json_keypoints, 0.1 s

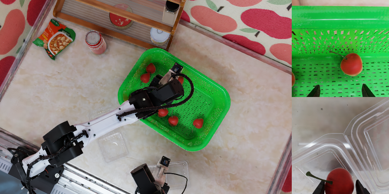R 132 -121 33, -1 0 -100, -1 -100 0, 43. L 501 -22 60, 58 -15 -80, -17 -98 6, 56. Camera 335 -3 966, 9 4 -100, 43 -90 0
{"right": {"points": [132.6, -120.6, 152.5, 132.1, -89.3, 32.4, 131.6, -152.7, 32.6]}, "left": {"points": [431.3, -4.1, 156.7, 494.4, -59.4, 62.9, 507.0, 15.2, 58.0]}}

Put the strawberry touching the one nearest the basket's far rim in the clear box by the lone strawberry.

{"right": {"points": [136.7, -112.9, 152.3, 128.0, -81.6, 32.6, 144.9, -142.7, 32.1]}, "left": {"points": [452.6, 1.6, 140.8, 505.9, -71.2, 53.3, 532.5, -1.9, 43.8]}}
